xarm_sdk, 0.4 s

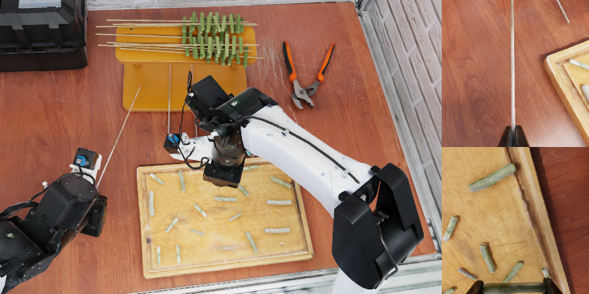R 287 -101 92, 1 1 -100, 97 -26 1, 46. L 244 148 83, 62 -20 -75, -30 -95 1, 1. Camera -4 -5 872, 40 -11 -91, -5 -99 10
right.set_servo_cartesian([286.8, -100.9, 92.2, 179.6, -1.0, 75.1])
right.set_gripper_position(442)
left.set_servo_cartesian([244.1, 147.6, 82.8, 179.4, -41.0, -16.9])
left.set_gripper_position(8)

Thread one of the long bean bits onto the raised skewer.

right.set_servo_cartesian([306.4, -55.2, 111.9, 180.4, 0.4, 111.5])
right.set_gripper_position(409)
left.set_servo_cartesian([193.7, 215.4, 103.5, 179.4, -44.2, -42.4])
left.set_gripper_position(0)
